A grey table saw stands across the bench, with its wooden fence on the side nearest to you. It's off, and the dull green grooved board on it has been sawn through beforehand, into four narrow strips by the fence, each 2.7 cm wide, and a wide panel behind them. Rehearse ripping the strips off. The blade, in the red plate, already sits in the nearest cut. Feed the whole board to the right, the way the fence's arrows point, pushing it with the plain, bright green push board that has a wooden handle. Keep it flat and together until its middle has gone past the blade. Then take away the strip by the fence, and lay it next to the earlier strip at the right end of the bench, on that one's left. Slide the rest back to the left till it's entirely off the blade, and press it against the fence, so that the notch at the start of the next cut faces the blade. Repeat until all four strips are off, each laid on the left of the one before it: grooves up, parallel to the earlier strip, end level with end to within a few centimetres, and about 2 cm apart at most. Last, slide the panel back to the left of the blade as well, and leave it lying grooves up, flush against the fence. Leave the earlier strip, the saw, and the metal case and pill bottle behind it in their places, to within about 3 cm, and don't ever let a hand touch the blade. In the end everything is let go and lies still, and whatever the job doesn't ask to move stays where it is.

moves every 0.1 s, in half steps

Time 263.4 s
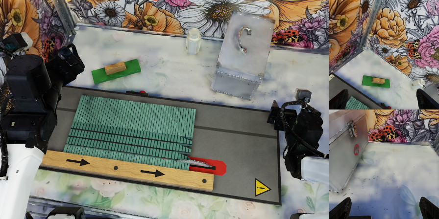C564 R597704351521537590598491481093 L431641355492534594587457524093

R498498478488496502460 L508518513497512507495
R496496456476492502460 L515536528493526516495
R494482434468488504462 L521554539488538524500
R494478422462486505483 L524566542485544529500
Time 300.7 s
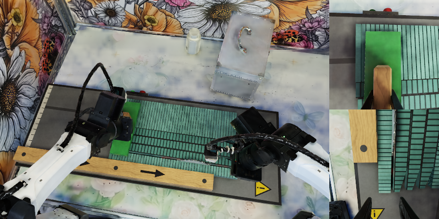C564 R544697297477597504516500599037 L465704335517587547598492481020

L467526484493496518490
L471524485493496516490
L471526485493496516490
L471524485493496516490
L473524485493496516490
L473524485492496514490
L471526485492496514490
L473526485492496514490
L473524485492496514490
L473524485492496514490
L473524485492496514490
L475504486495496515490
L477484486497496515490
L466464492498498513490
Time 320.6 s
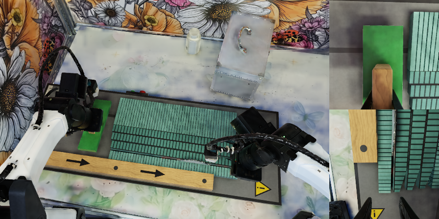C564 R544697297477597504516500599037 L442702337507595530599497484020

L494464546527500503490
L494464536523500504490
L494462532521500502490
L493464528519500503490
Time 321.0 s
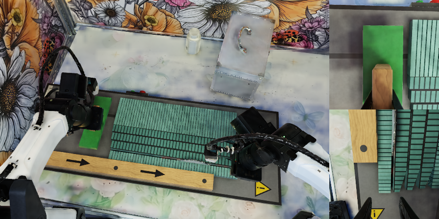C564 R544697297477597504516500599037 L442702339508594534599498484020

L494464525519500503490
L492464526519500503490
L494476525517500503490
L494488521514500501490
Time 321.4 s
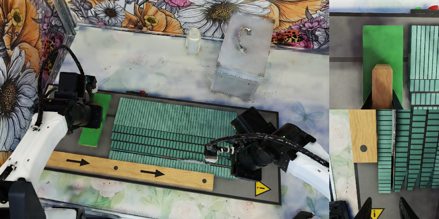C564 R544697297477597504516500599037 L442701340507592538599499484020

L497502517511500502490
L498512511506500501490
L499514506
L499512506
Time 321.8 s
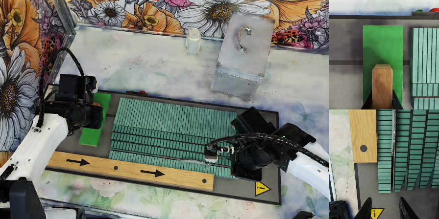C564 R544697297477597504516500599037 L441702341507592540599499484020

L499514506
L499516504
L499512504
L499506506
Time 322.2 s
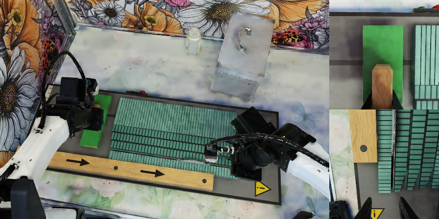C564 R544697297477597504516500599037 L441705341507591540599499484020

L499500508
L499500508
L499500506
L499500504
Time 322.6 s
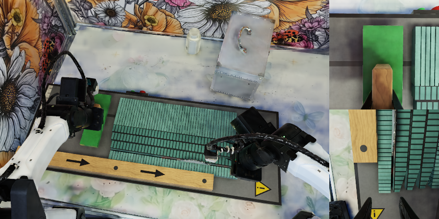C564 R544697297477597504516500599037 L441704341507591541599499484020

L499502504
hold
hold
hold
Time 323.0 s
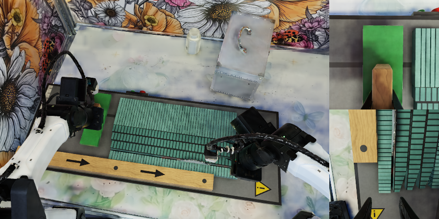C564 R544697297477597504516500599037 L441704342507591541599500484020

hold
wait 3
L508506490
L517512483502498500490
L519526470500498500490
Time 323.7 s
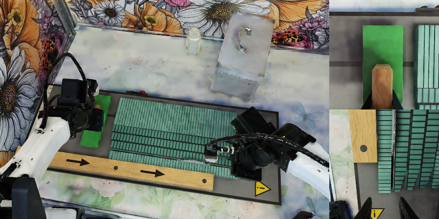C564 R544697297477597504516500599037 L442707340506591540599500484020

L520532464498498500490
L514514477
L508498490
L507496493
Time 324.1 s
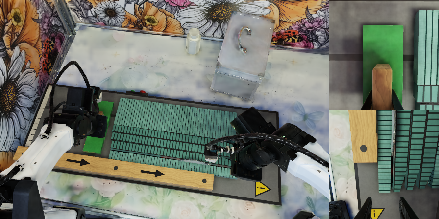C564 R544697297477597504516500599037 L443710338505591540599501484020

L507496493
L507496493
L507496493
L526500487498504490490
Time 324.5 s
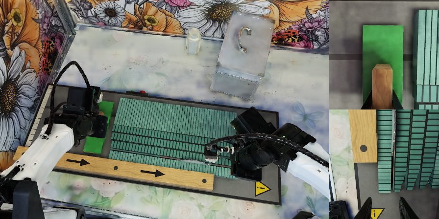C564 R544697297477597504516500599037 L443710337505591540599501484020

L546504486497510482490
L558508483494514479490
L566512482491516475490
L572516481489516472490
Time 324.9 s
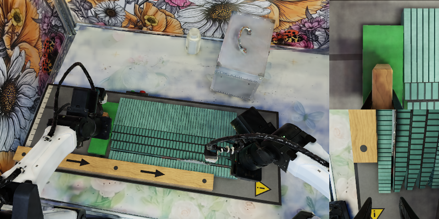C564 R544697297477597504516500599037 L447710337509591540598498482020

L577522478486516466490
L589522476483518462490
L603522473482520458490
L607520475483520460490
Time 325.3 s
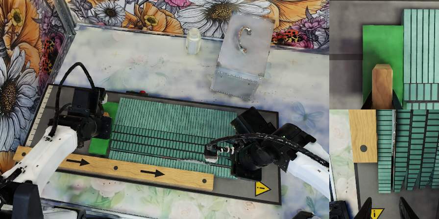C564 R544697297477597504516500599037 L447710337508591540599499484020

L611518474485520462490
L617516473485522462490
L625514471485524460490
L629512471485524460490
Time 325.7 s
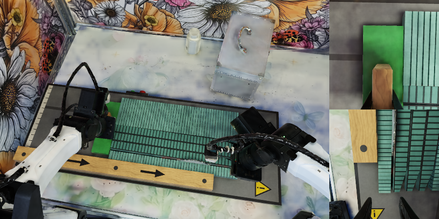C564 R544697297477597504516500599037 L449710337505591542599502486020

L635510470484526458490
L639510469482526456490
L645510468481526453490
L643510468481526449490
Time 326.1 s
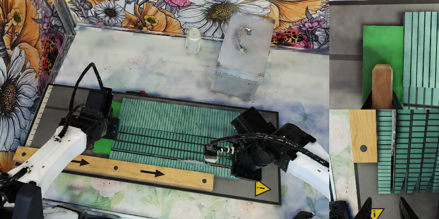C564 R544697297477597504516500599037 L451710337499590543599508486020

L651510467480528445490
L649510467478528443490
L649510467477528441490
L647512468477528439490
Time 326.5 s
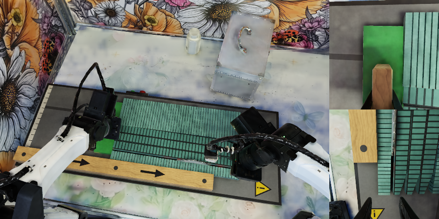C564 R544697297477597504516500599037 L451710337496590543599510488020

L645512468479530439490
L644510466479530441490
L644512466479530441490
L642512466479530441490
L643512468479530441490
L643512468479530439490
L643512468479530439490
L642512466479530441490
L642512466479530441490
L643512468479530439490
L500500500500500500490
hold
L508502499
L510502498
L504500491496506491490
L501498484493512483490
L493498483493510481490
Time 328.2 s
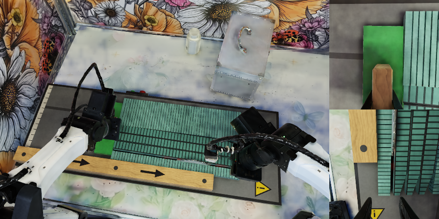C564 R544697297477597504516500599037 L451710336500591542599506487020

L491498485493510481490
L496498491494508487490
L501500494497508492490
L505500495497508496490
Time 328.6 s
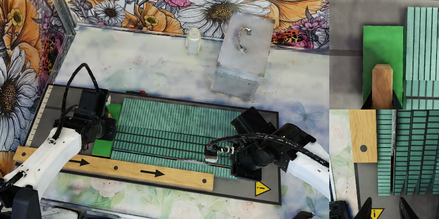C564 R544697297477597504516500599037 L450710335506591540599500485020

L503498495498506498490
hold
hold
L521496494499510492490
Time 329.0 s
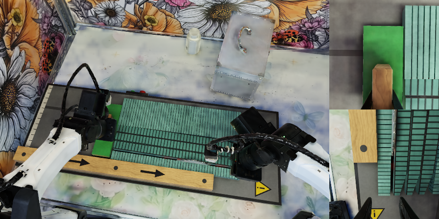C564 R544697297477597504516500599037 L450710335507591540599500484020

L541494493499514484490
L555490492500516478490
L570488492499520474490
L584486491500524467490
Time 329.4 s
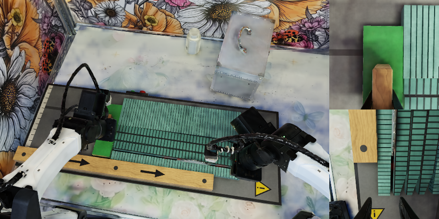C564 R544697297477597504516500599037 L451710334507591540599499484020

L599486488499528462490
L609486486499530460490
L617486485498532458490
L620486489499532460490
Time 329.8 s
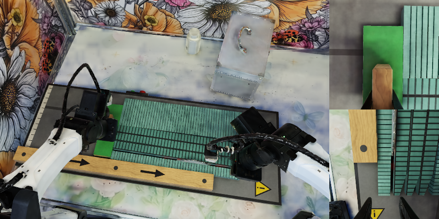C564 R544697297477597504516500599037 L451710334507591540599499485020

L622486490499530462490
L630486489499530460490
L636486490496530458490
L643482491498530454490
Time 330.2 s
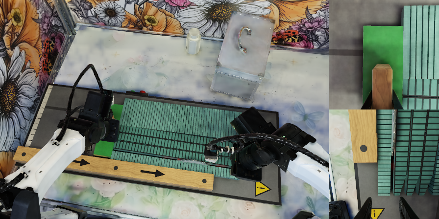C564 R544697297477597504516500599037 L452709334502591542599505485020

L651478491497530450490
L651480491494530446490
L647480492494530446490
L645482490494530446490
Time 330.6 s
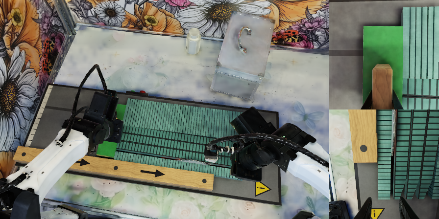C564 R544697297477597504516500599037 L454709334502591543599505485020

L646482488494530446490
L652482487494530446490
L648482488492532446490
L650484485492532446490
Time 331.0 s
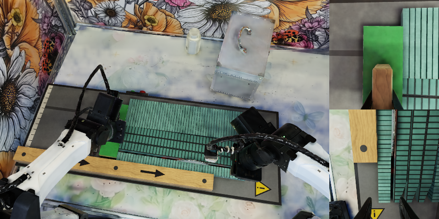C564 R544697297477597504516500599037 L456709334502590543599505485020

L644484486492532446490
L645484484492532446490
L645484484492532446490
L647484484492532446490
